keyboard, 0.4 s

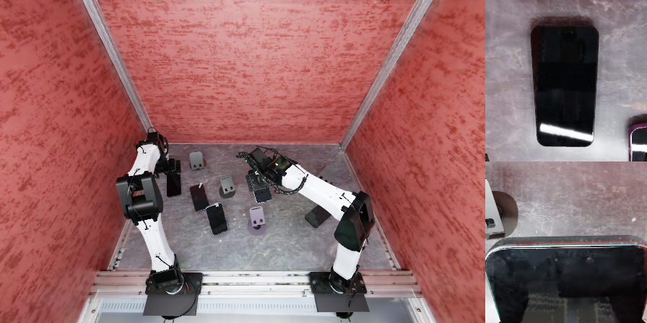R 76 692 461, -10 89 44, 96 -3 29, 71. L -350 766 553, -4 98 19, 97 0 23, 94. Camera 877, 1 77 64, 100 -1 0

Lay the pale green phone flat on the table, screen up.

R> d15 f36 w33 k9 q8 l4 x13
